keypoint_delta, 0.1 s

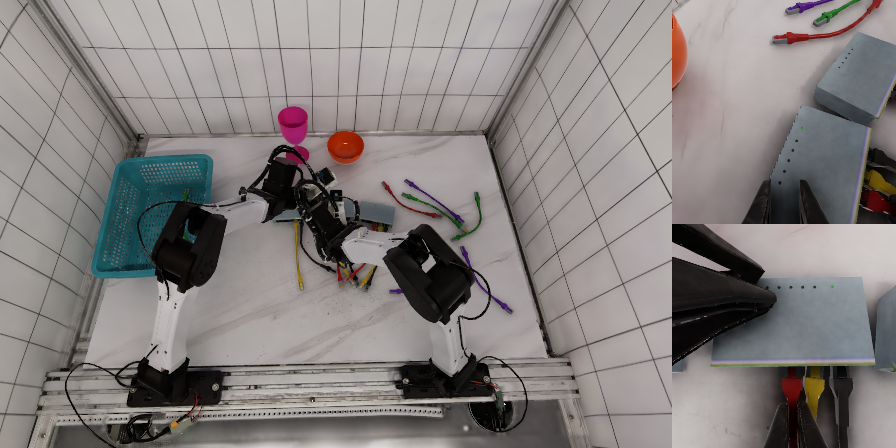R 11 894 476, 2 76 65, 100 -2 0, 5. L -15 878 554, 74 59 33, 40 1 -92, 16. Camera 915, 1 88 48, 100 -1 0

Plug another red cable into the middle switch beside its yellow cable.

R500500501506500502495500502 L500507498497507492493508500
